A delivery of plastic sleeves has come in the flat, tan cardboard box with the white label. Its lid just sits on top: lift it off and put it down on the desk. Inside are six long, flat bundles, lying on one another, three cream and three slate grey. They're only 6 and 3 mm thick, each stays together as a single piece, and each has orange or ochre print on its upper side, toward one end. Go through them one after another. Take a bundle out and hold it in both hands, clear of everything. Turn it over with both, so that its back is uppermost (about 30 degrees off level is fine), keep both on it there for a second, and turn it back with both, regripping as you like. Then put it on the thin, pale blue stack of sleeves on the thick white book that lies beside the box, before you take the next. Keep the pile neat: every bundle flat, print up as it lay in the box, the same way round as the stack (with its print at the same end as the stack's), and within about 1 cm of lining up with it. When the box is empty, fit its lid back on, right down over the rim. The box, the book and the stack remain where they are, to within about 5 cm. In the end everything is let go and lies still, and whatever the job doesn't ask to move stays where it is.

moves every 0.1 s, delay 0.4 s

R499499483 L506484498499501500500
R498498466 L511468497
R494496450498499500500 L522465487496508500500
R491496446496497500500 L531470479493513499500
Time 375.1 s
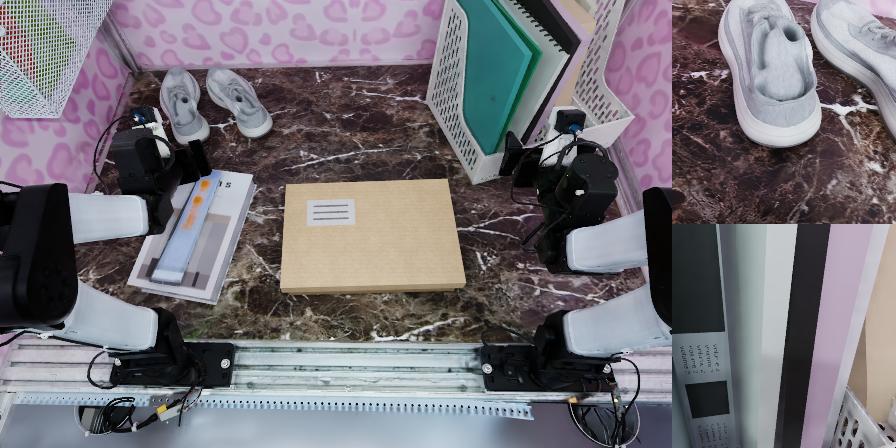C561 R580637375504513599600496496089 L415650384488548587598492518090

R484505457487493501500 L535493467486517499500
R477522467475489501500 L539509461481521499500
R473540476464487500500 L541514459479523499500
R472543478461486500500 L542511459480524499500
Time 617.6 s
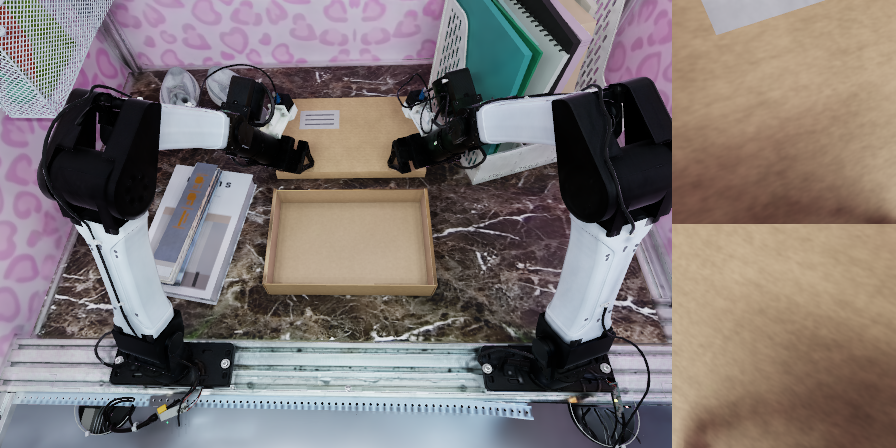C561 R528667386459585534588526540089 L470671391542584535587474458088

R501500513 L496495506499499499500
R498502511 L499496505
R499508507 L499500504
R500514504496500499500 L498503502497500500500
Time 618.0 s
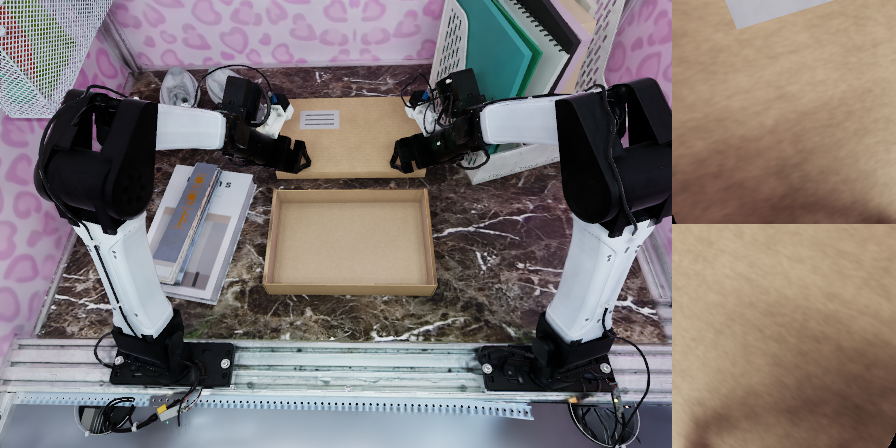C561 R530666387459584535588527539089 L468670391541584536588474460088

R501516504496500499500 L498503504497500500500
R501515506496501499500 L497502505
R502514507496501499500 L497501505
R502514504496501499500 L497502502
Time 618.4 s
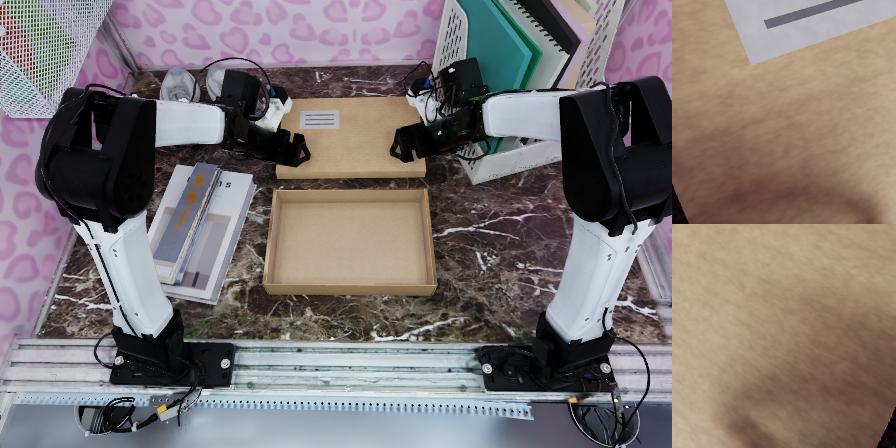C561 R530663391458582538588527540089 L469669394542583537588474459088

R502514501496500499500 L498502498
R503515498496500499500 L498502496
R502515498496500499500 L498502495
R502514498496500499500 L498502496
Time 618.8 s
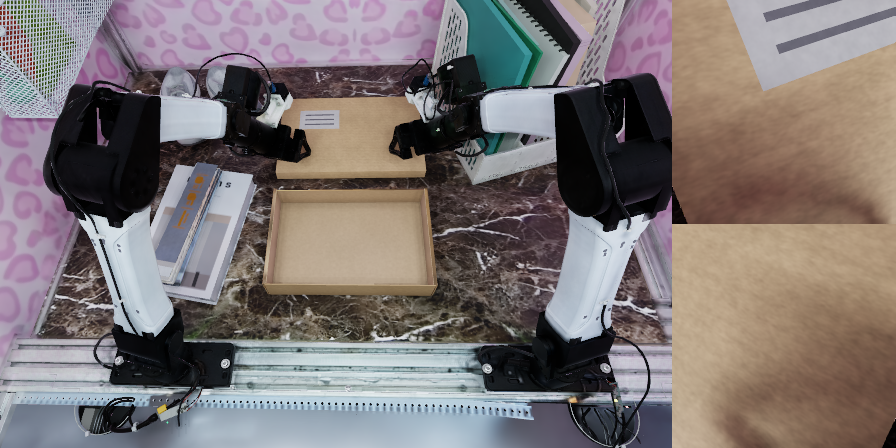C561 R529663394458582539588527539089 L469669397541583537588474460088

R502514498496500499500 L498501496
R502512498497500499500 L498501497
R501507499 L499501498
hold
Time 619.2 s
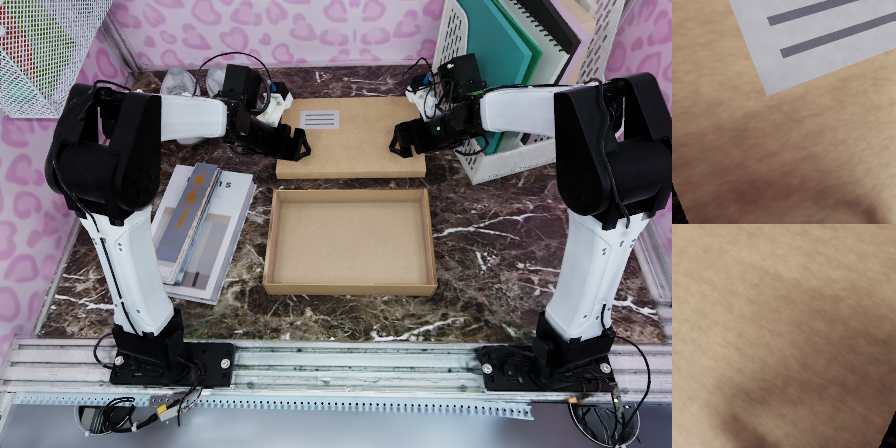C561 R530664394458582538588527539089 L469669397541583537588474460088

hold
hold
hold
R499500505 L500499506500499500500
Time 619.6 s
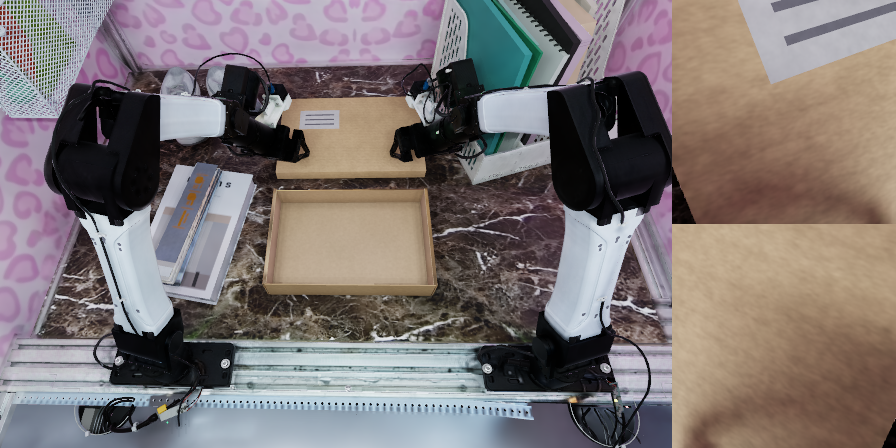C561 R530667393459584536588527538089 L468669396541584535588473460088

R498500510 L500500510
R498500514 L501500513
R499501514499501500500 L500501511
R501501508 L500502505
R500502502 L501502501
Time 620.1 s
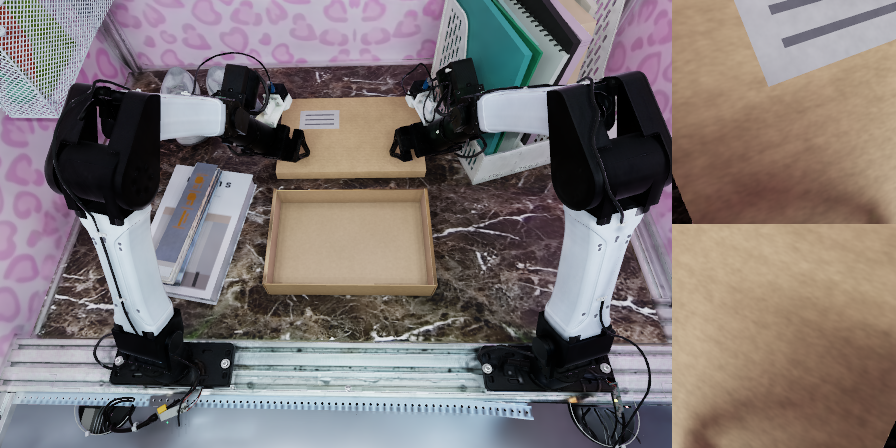C561 R530667394459584536588527538089 L468669397542584535588473460088

R499502497 L503501499
R496502497499499500500 L506501499499500500500
R493502497 L509501499499501500500
R493502498 L509501499
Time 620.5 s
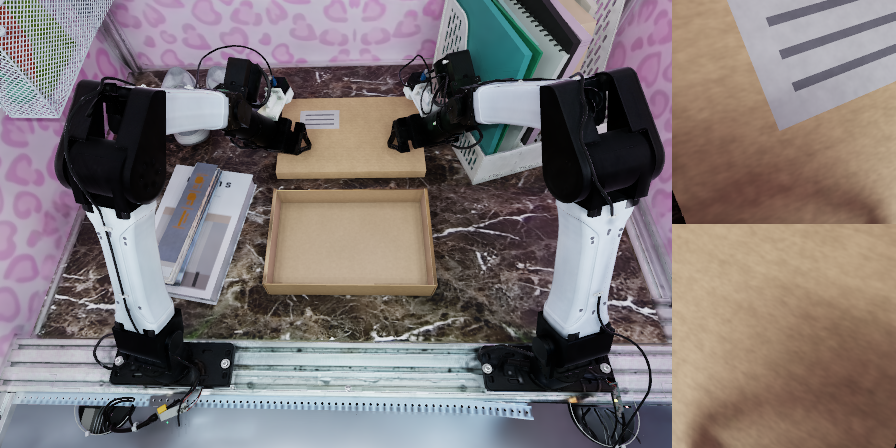C561 R529666399459583537588527538089 L469669401542584536588473460088

R491501498499498500500 L511502498499502500500
R488500498 L513502497
R488500498 L512501497
R491501496 L509501497
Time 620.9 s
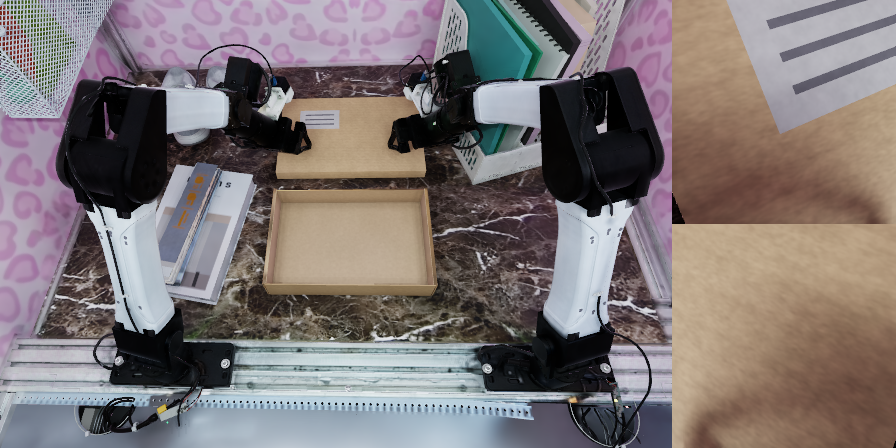C561 R529667399459584536588527538089 L469669401542584535588473460088

R491501496 L509501497
R491501496 L509501497
R491501496 L509501497
R491501496 L509501497
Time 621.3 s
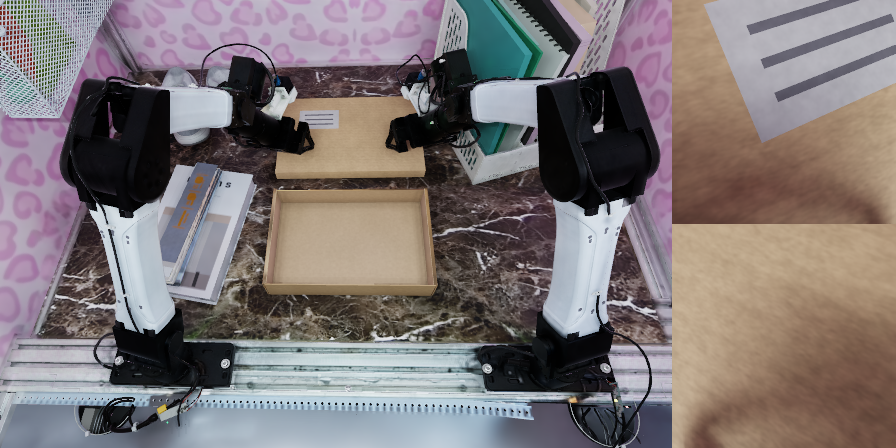C561 R528667399459584536588527538089 L470669401542584535587473459088

R491501496 L508501497
R492501496 L508501497
R492501496499498502500 L508500497
R492500496499497502500 L507500497500502498500
R492500497499497502500 L507500497500503498500
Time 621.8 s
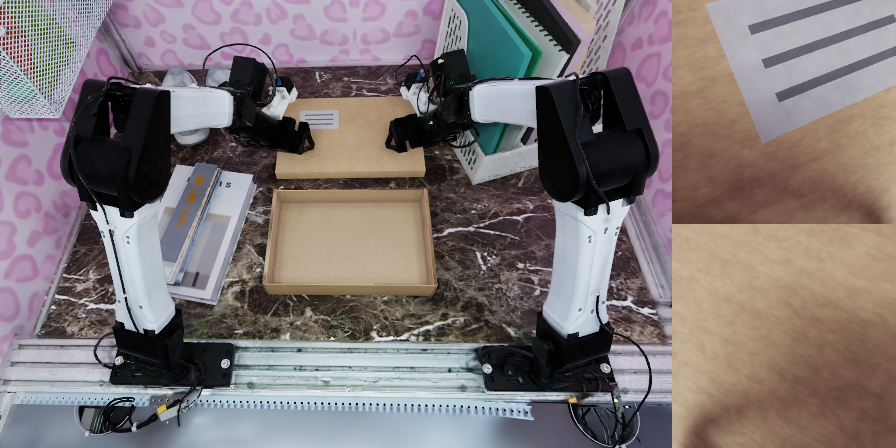C561 R528667399460584536589526538089 L470669401540584535588474460088

R493500497499498502500 L507500497500503498500
R493500497499498502500 L507500497500503498500
R493500497499498502500 L507500497500502498500
R493500497499498502500 L506500497500502498500
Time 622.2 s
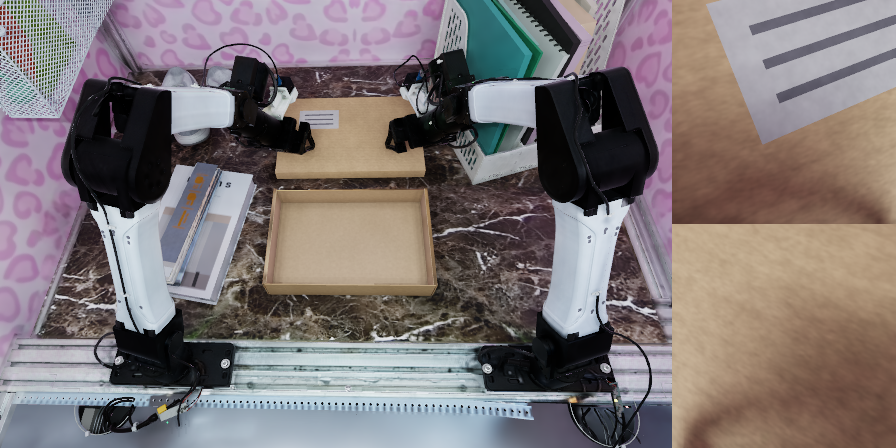C561 R528667399461584536589525538089 L470669401540585535588475461088

R494500497500498502500 L506500497500502498500
R494500497500498502500 L506500497500502498500
R494500497500498502500 L506500497500502498500
R494501497500498502500 L506500497500502498500
R494500497500498502500 L506500497500502498500
R494500497500498502500 L506500497500502498500
R492498498500497502500 L506498499500502498500
R491495500500497502500 L507495501500502498500
R491479501498499503500 L507479501498500497500
R491463502497502504500 L507462502497498496500
R491447503497504505500 L507447504496496495500
R492437505498505506500 L507436506498495494500
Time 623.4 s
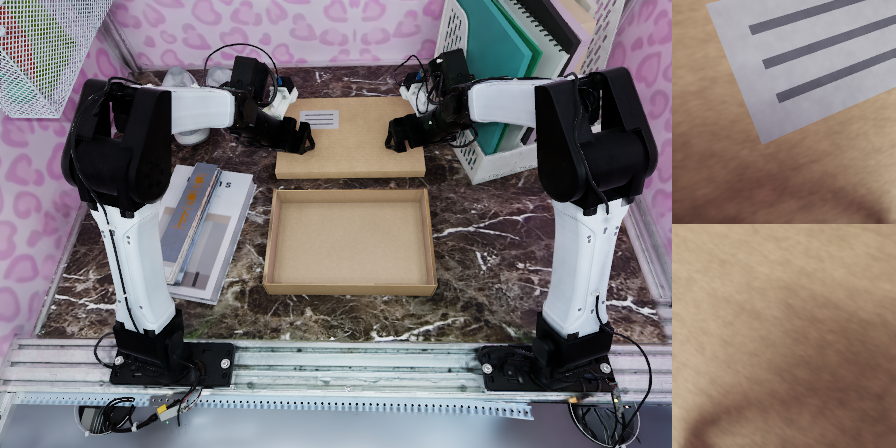C561 R528667399461585536589525538089 L471669401540585535588475461089

R492430504498505506500 L507429506499494494500
R492425503499506506500 L508425504499494493500
R493425496499505507500 L508423497499494493500
R494428488499505507500 L508423490500495493500
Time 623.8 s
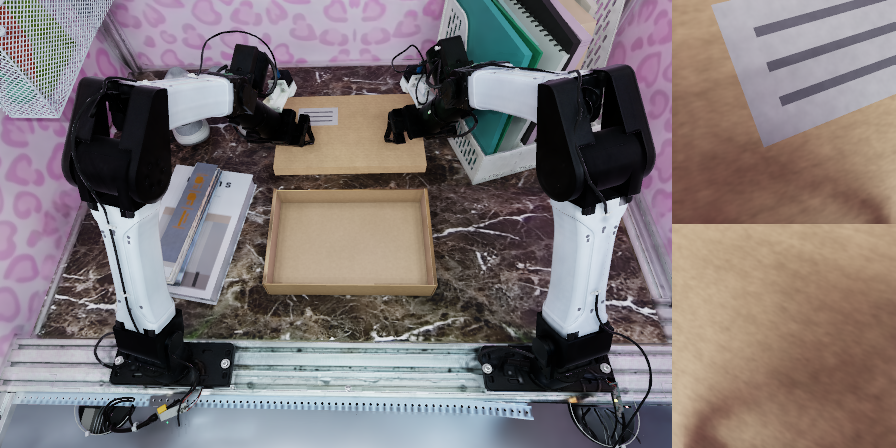C561 R528662400462587531590528532089 L470664402538587531590473466089

R495443471500502506500 L507439473501498493500
R497455459502499506500 L505454460501501494500
R497465460503498505500 L505468460502502495500
R497473460504496505500 L506477460502503495500
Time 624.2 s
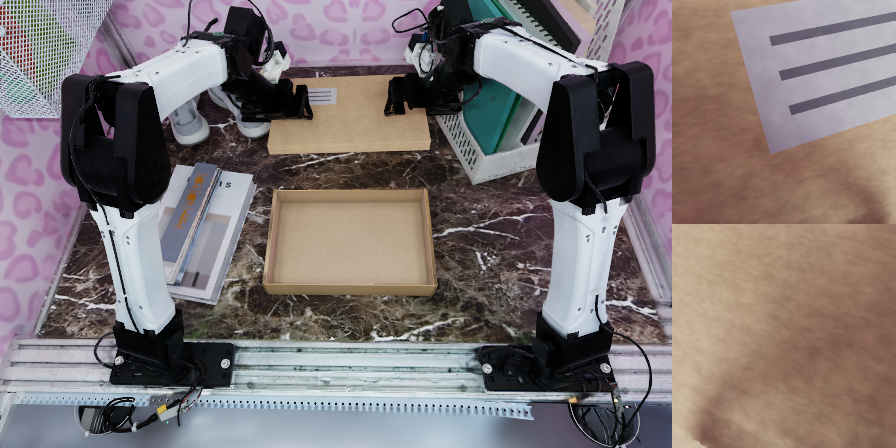C561 R527646402463588530592531524089 L471650404537588529592470475089

R497478463505496505500 L506482461504504495500
R497480467506496506500 L506483466505504495500
R497476469509496506500 L506479468507504494500
R497474471510496507500 L506476470508504493500
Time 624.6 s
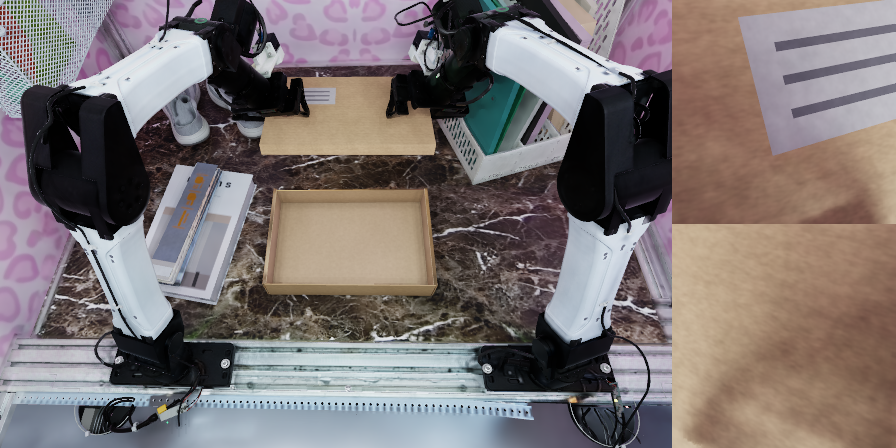C561 R527638390462589527592533522089 L470640393538588528592468476089

R496475475510496507500 L506478473508503493500
R496476475510495507500 L506479471508504493500
R496478473510495507500 L506480470508505493500
R496480475510495507500 L506481473507505494500
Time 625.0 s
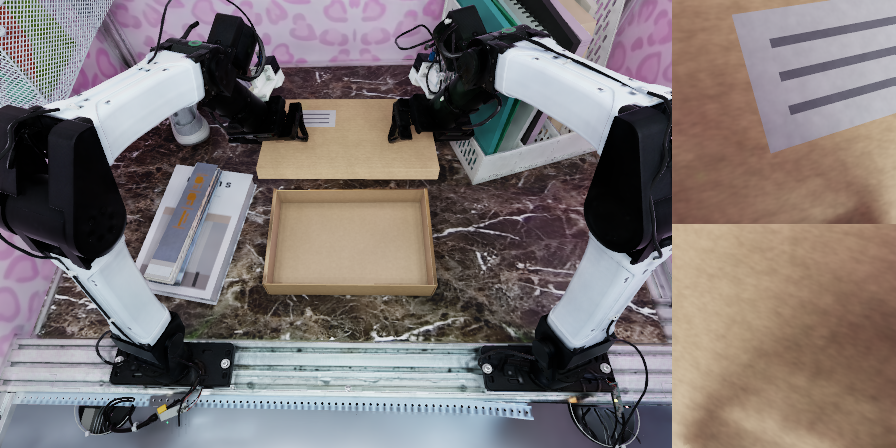C561 R527639376462590521591533524089 L470641379538590523591468475089

R496479473510495508500 L506481471507505493500
R496479473510494508500 L506482469507506493500
R496480476510495508500 L506484469507505494500
R496481475510494508500 L506485469507506493500
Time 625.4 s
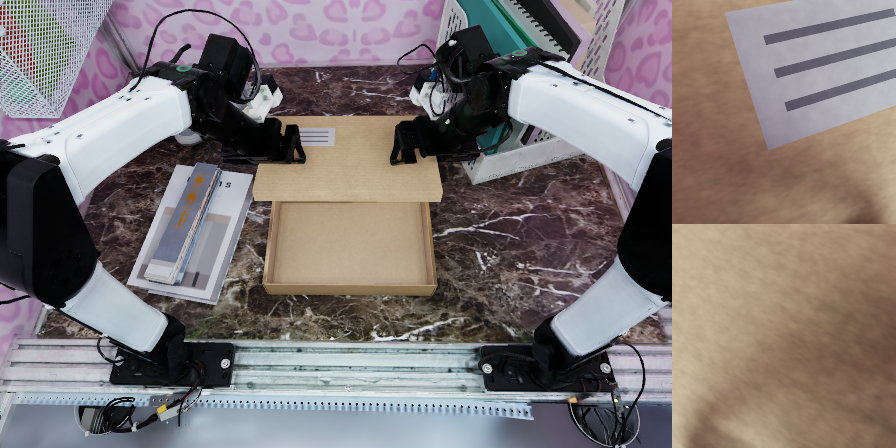C561 R526639363461590519590533528089 L470640367539589522590468471089

R496483474509494508500 L505487469506506494500
R495485477509494508500 L505489473506506494500
R495489482509494508500 L505492478506505494500
R495493489509495508500 L505495484506505493500
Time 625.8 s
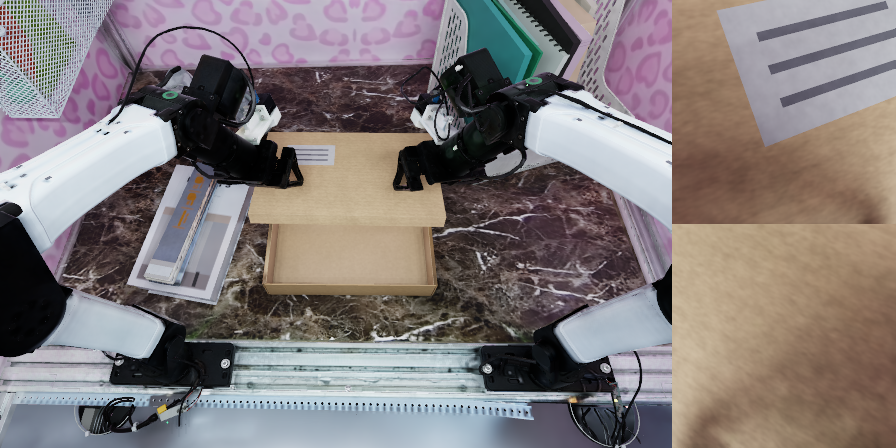C561 R527638350460590518588533533089 L469639353541589521588468466089

R494495493509496508500 L505497488506504493500
R494492500510497508500 L505495495506503493500
R494491506511498509500 L506493500508502493500
R495490509511499509500 L506492504508501493500
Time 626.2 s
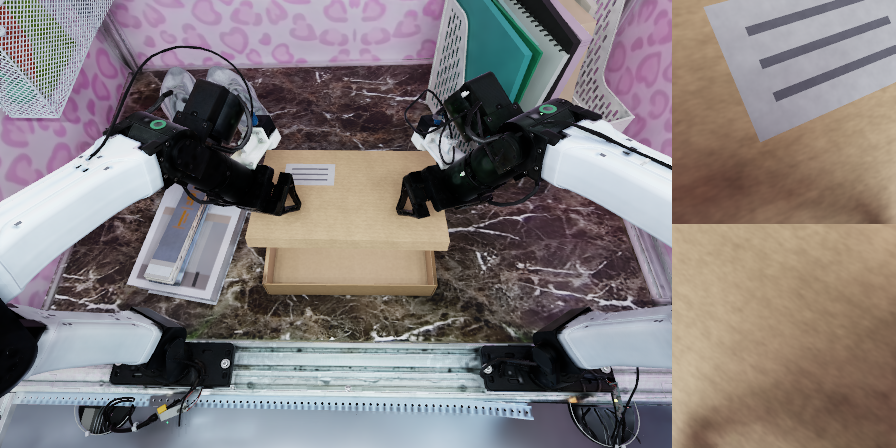C561 R527639338459590514586534538089 L469641342542589518586467462089

R495491510511499509500 L505492505508501493500
R495490511512499509500 L504492506508500493500
R495490511512500508500 L504492506508500493500
R496490511511500508500 L504493506509500493500
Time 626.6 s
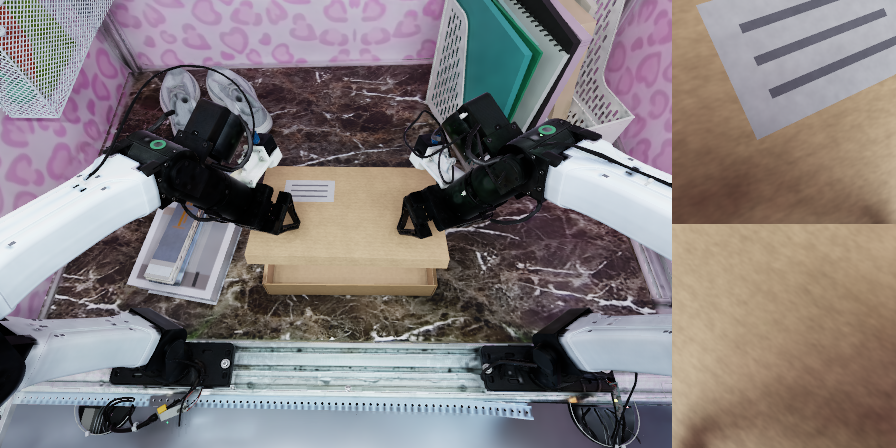C561 R527642333458590512585534540089 L469644337542589515585467460089

R496489513511500507500 L504491508508500493500
R496488515511501507500 L504489510508500493500
R496486516512501507500 L504487512508500493500
R496486516512501507500 L504487512508500493500
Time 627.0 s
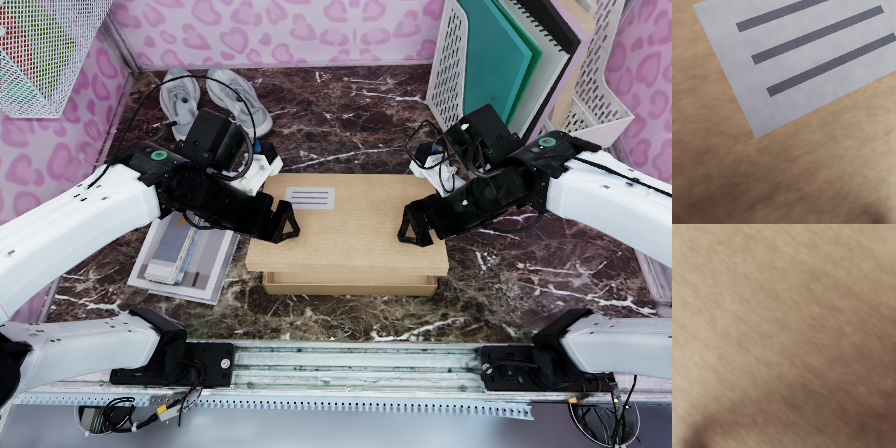C561 R527644331457589511584535542089 L468646335542589515585467459089

R496485517512501507500 L504487512508500493500
R496485518511501507500 L504486512508499493500
R496486517510501507500 L505487511508500494500
R496490515509501505500 L505490509506500495500
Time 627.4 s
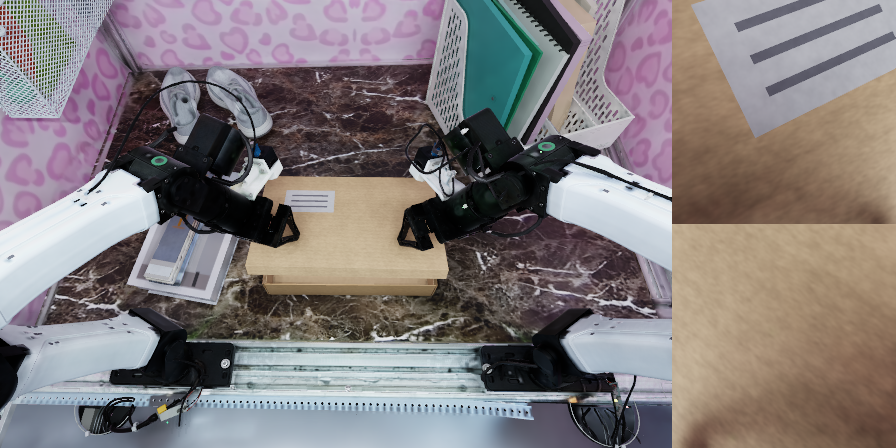C561 R527645331456589511583536542089 L468647335542589515585467459089

R495494511506500504500 L504495505503501497500
R495495508505499503500 L503498502
R496496506504499502500 L504499500
R496496505503499502500 L504499499
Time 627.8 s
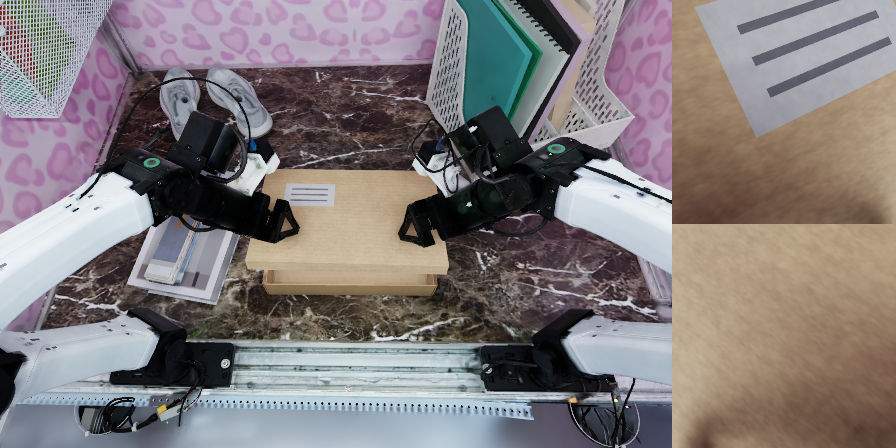C561 R527642333454587517583536542089 L469644337546586521584466458089

R496496504503499502500 L504499498
R496496504503499501500 L504499498
R496496504503499501500 L504499498
R496496504503499501500 L504499498
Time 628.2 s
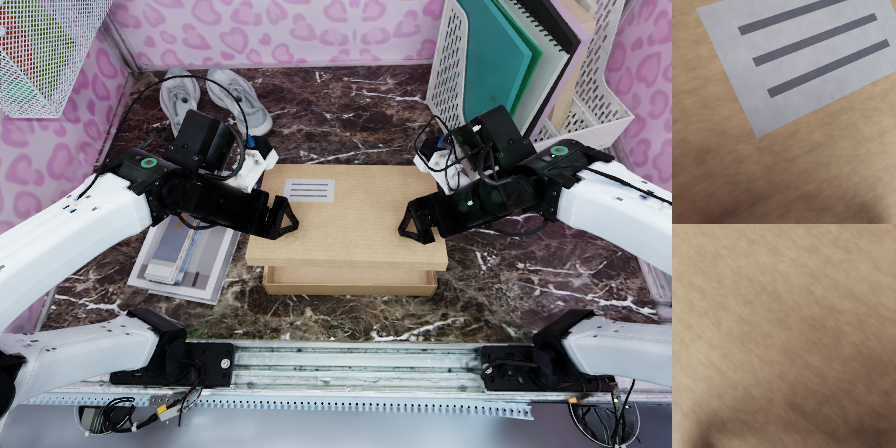C561 R527642334453586519583536543089 L468644338546586522584466458089

R496496504502499502500 L504499498
R496496504502499502500 L504499498
R496496504502498502500 L504499498
R496496504502498502500 L504499498
R496496503502499502500 L504499498
R496497503 L504499497
R496497503 L504500497
R496504505499499500500 L504507497496502500500
R496511507496500498500 L505515496493502502500
R496515507494500497500 L505520496491502503500
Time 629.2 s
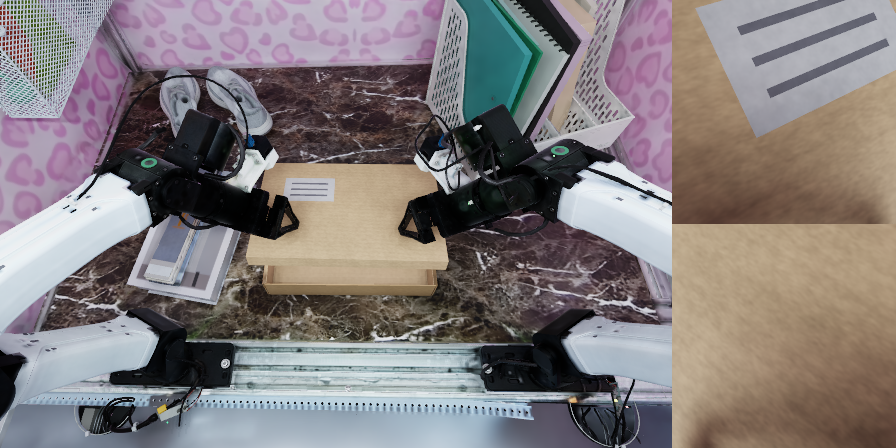C561 R527642334453586519583536543089 L468644338546586522584466458089

R496516506494500497500 L505521496490502503500
R496511505495499497500 L505518496491502503500
R496509505496499498500 L504516497492502503500
R496505501497499499500 L504512494495502502500
R496501498499498500500 L503507491497503501500
R496498494 L503504488499503500500
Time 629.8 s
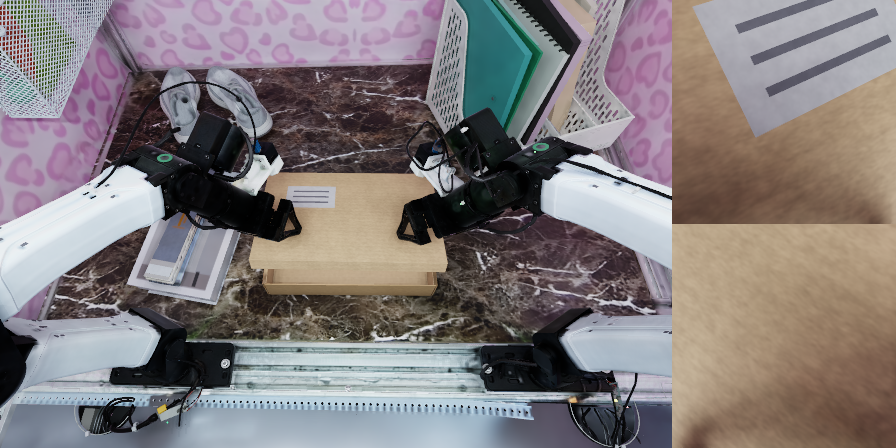C561 R527648335457589513584535540090 L469649338543589515585465460089

R496499490500496501500 L503502486499504500500
R497499486500496501500 L503501484500504500500
R497500484500495501500 L503500484500504500500
R496504486498496500500 L503504487498504501500
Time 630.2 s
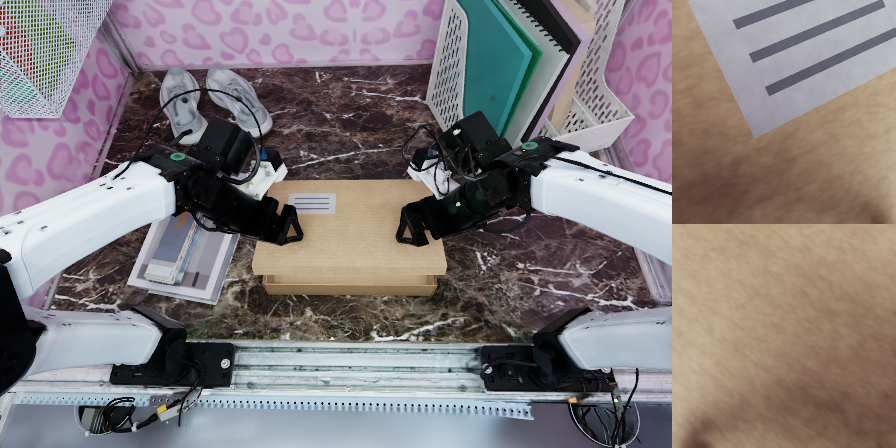C561 R527651335458590511585535540090 L469654337542590510585465461089

R496508489496496499500 L503508490496503502500
R496511492495497498500 L503511494495502503500
R495512492494497497500 L503513494494502503500
R495513492494497497500 L503512494494502503500
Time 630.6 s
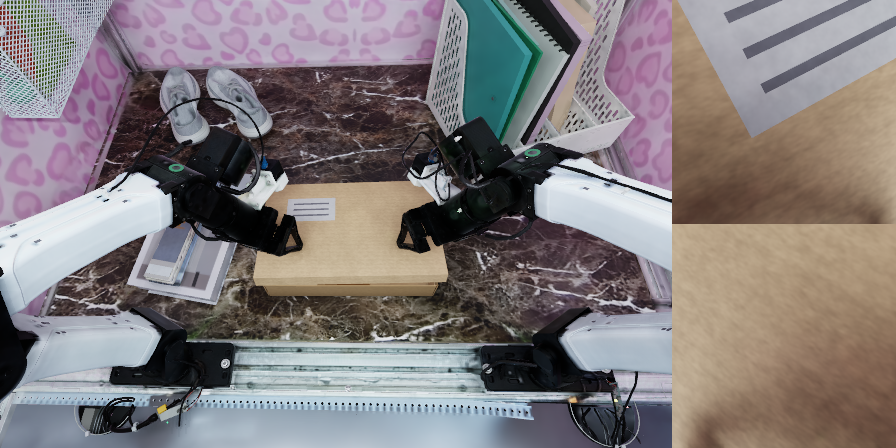C561 R527651332458590510584534542090 L469654333542590509584465459089

R495511493494497498500 L503511495495502503500
R496510494494497498500 L503510496495502503500
R495510494494498498500 L503510496495502503500
R495507495495498499500 L503507497496502502500
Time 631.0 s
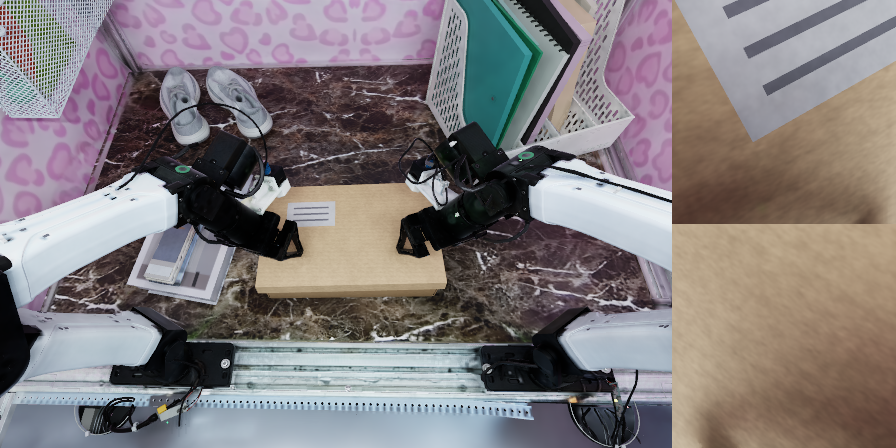C561 R527654331460592507585533541090 L469657332540592505585465459089

R495503496497498500500 L503505498497501502500
R495502496497498500500 L503504498497501502500
R495502496497498500500 L503504498497501502500
R495502496497498500500 L503503498498501501500
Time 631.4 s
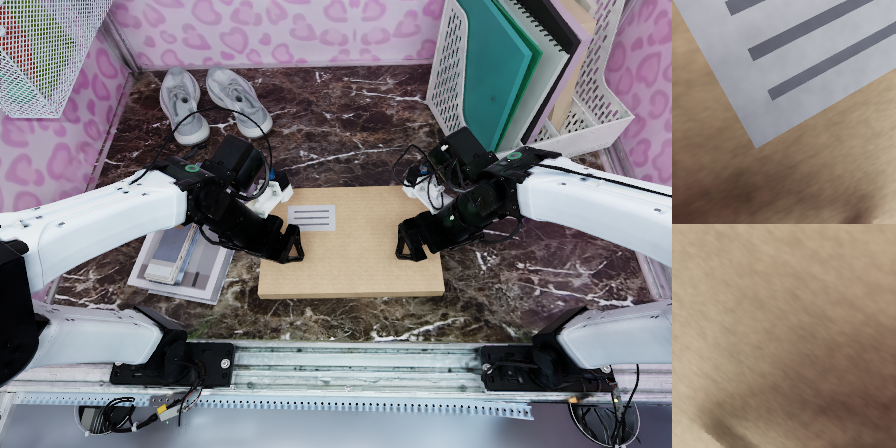C561 R527657330463593503585533541090 L469660331538593501585466460089

R495502496497498500500 L503503498
R495502496497498500500 L503503498
R495502496497498500500 L503503498
R495502496497498500500 L503503498
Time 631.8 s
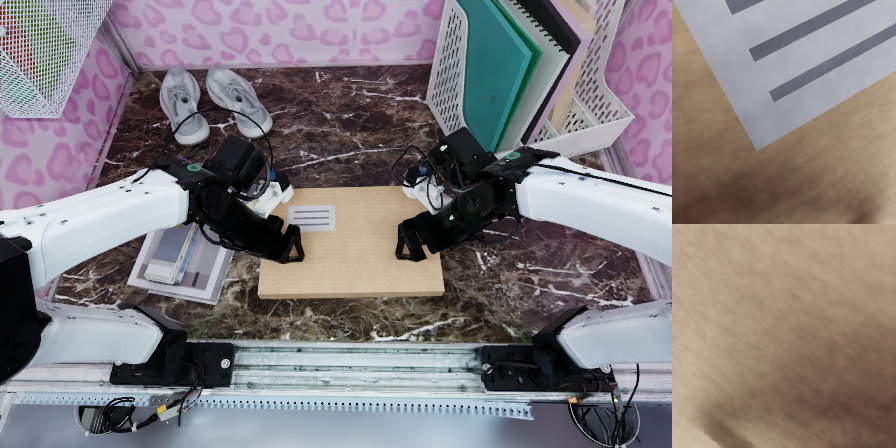C561 R527657330463593503585533541090 L469660331537593501585466460089

R495502496497498500500 L503503498
R495502496497498500500 L503503498
R495502496497498500500 L503503498
R495502496497498500500 L503503498
R495502496497498500500 L503503498
R500502497497500500500 L507503499498503501500
R504502499498502500500 L512503499497504502500
R508502501498504501500 L516503500497506502500
R512502502498506501500 L520502501498507501500
R513501501498506501500 L521500502499506500500
R511501500498505500500 L519498504499505499500
R510501499498504500500 L518497505500504499500
R509501498498503500500 L517497506500504499500
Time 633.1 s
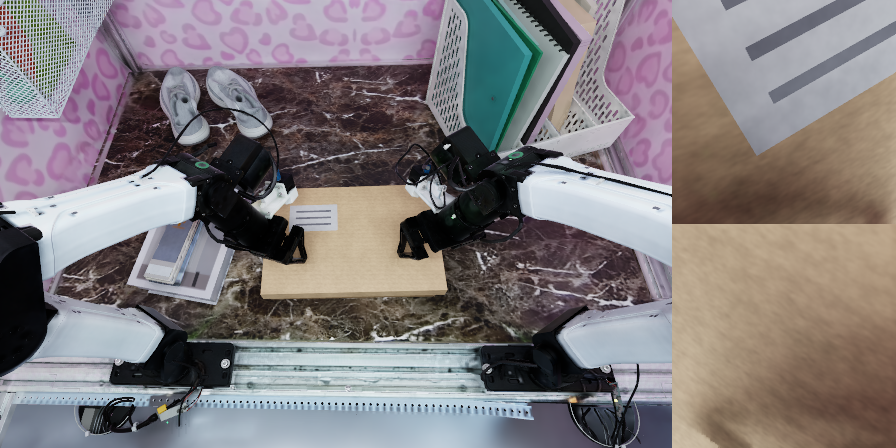C561 R529657332463593504587533537090 L471661330535594497585467458089

R510501498498504500500 L517496506501504499500
R510501497498504500500 L518496507501504498500
R507501496498503500500 L515496507501503498500
R505501495497501500500 L513495507
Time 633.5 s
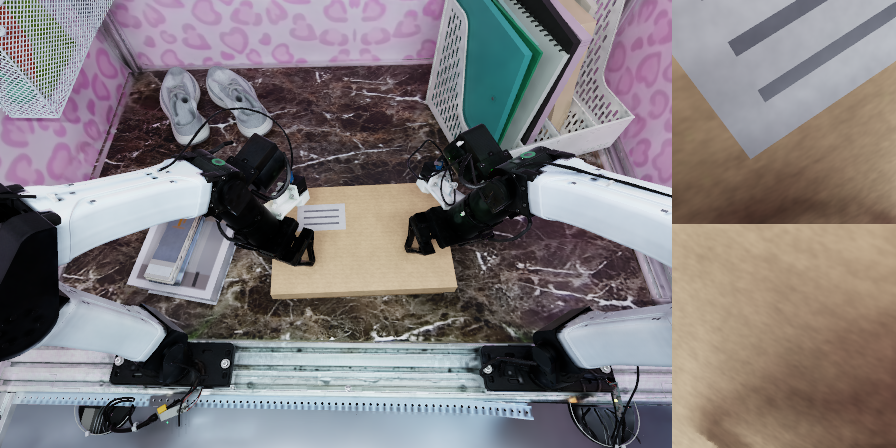C561 R532657333462592507588533533090 L474662330534594494583467455089

R503501494497500500500 L511495507
R503501493497500499500 L510495507
R502501493496500499500 L509495507
R502501493496500499500 L509495507
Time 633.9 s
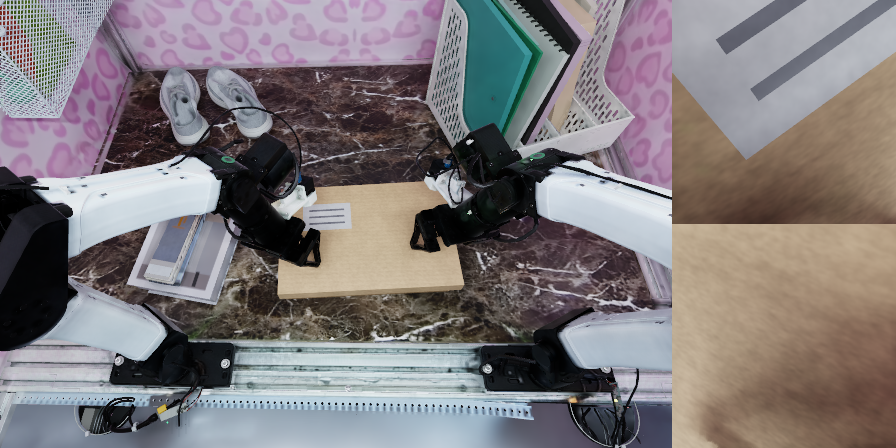C561 R534657334462592509589534530090 L476662330534594492582467453089

R502501493496500500500 L509495507
R502501493496500500500 L509495507
R502501493497500500500 L509495507
R501501494497500500500 L509496508
R500500495 L507496508
R499500496 L507496507
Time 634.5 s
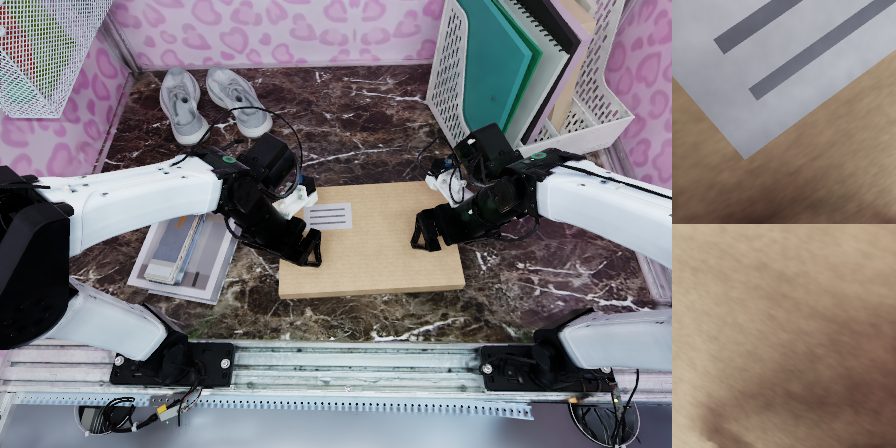C561 R535657334462592509589534530090 L477662329534594491582466453089

R499500496 L507496507
R499500496 L507496508
R499500497 L506496508
R499500498 L506496508
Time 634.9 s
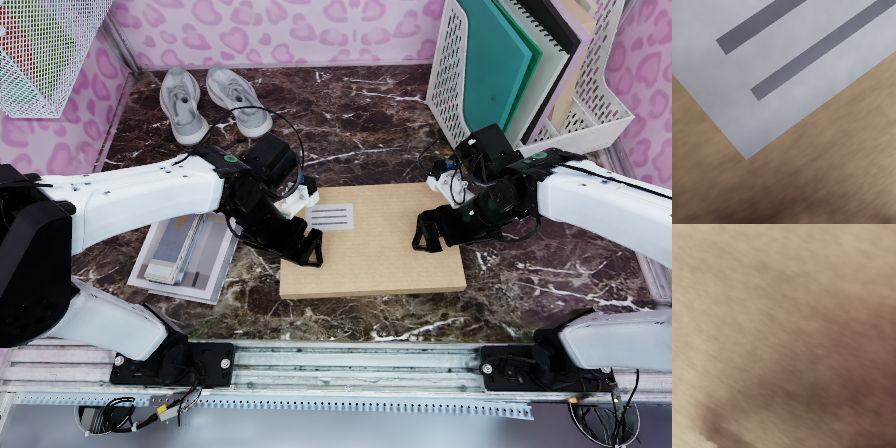C561 R535657334463592508590533529090 L477662329534594491581466453089

R498500498 L506496507503500499500
R498500499 L506496507503500499500
R498500499 L506496507503500499500
R498500499 L505496507503500499500
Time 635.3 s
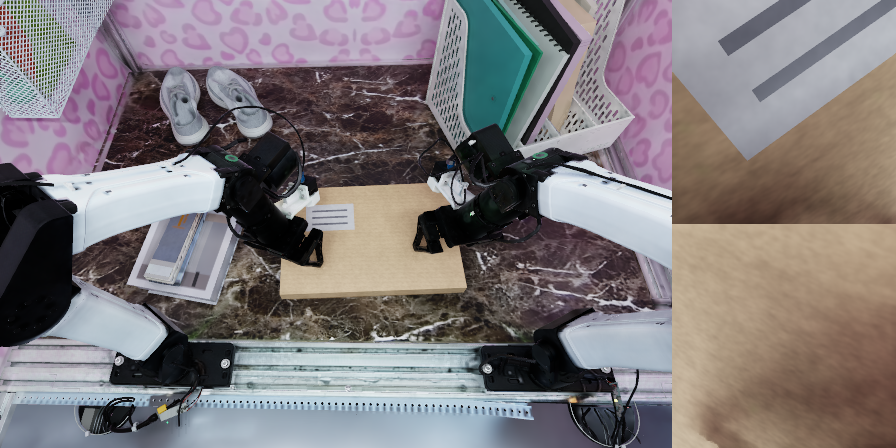C561 R535657333463593508590533529090 L477662329534594491581466453089

R498500499 L505496507503500499500
R498500499 L506496507503500499500
R498500499 L505496507503500499500
R498500499 L505496507503500499500
R498500499 L505496507503500499500
R503500500500502501500 L500496507503499499500
R508500500501504501500 L495496507503497499500
R515500500502507502500 L488495506504495499500
R520500501503509501500 L480496505504492499500
R526501502505512500500 L471497501504490501500
R532503504506514497500 L461503496502488504500
R537497502507514494500 L455499490504489507500
R541492500508514491500 L449496485505490510500
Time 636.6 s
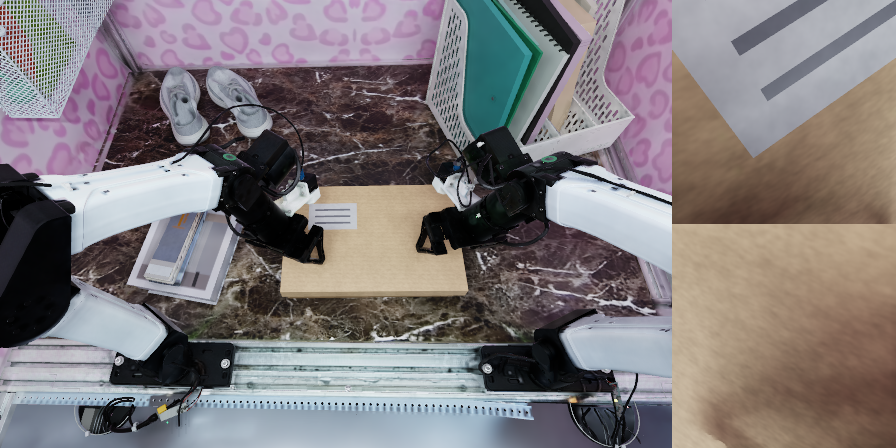C561 R537656332459591508589537527090 L478660331539592493580463453089

R541483494509510488500 L449487480507493511500
R541480487508508486500 L450484476507494513500
R540478483507507485500 L450485471506495514500
R540473485507507484500 L450487469505495515500
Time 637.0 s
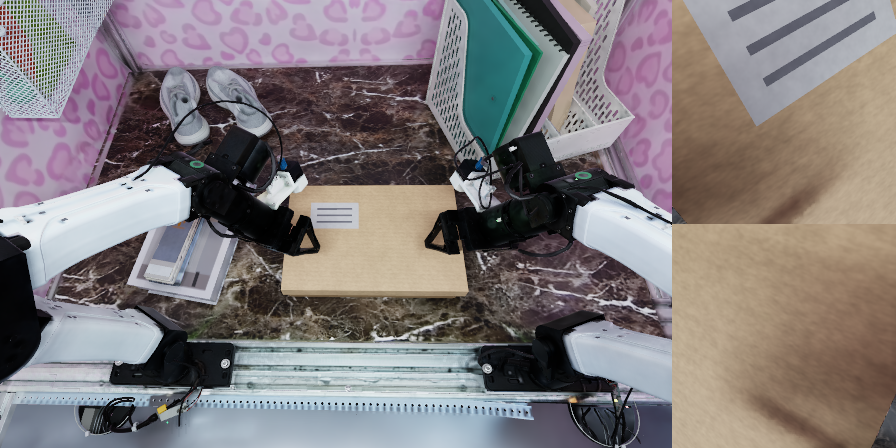C561 R541650332450584521586545523090 L476652332552585505576456453089

R540471487508507484500 L449488472505494515500
R541472486507508484500 L450486474506494514500
R537488490503508484500 L457498481502493515500
R531502493498508485500 L464512485496492516500
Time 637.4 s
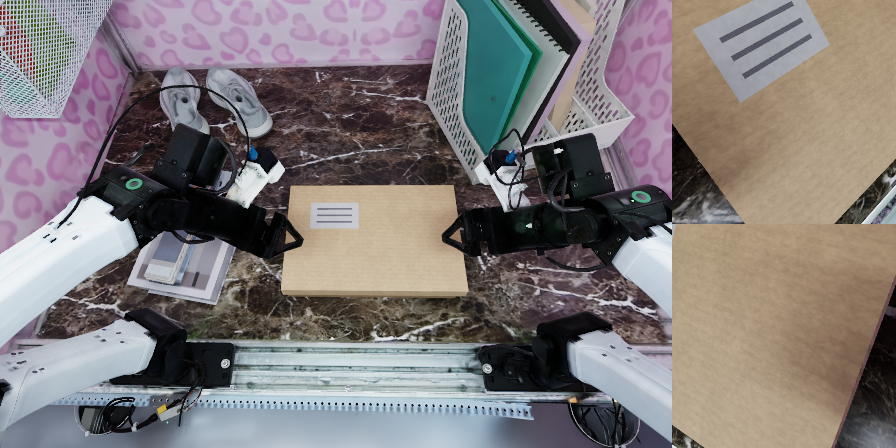C561 R544640328450580532586543528090 L471639329559579518572459444089

R526513496495508486500 L470523488492492516500
R525515500494509487500 L471528492490490516500
R524513502496509487500 L472525493491490515500
R524512503496509487500 L472525494491490515500
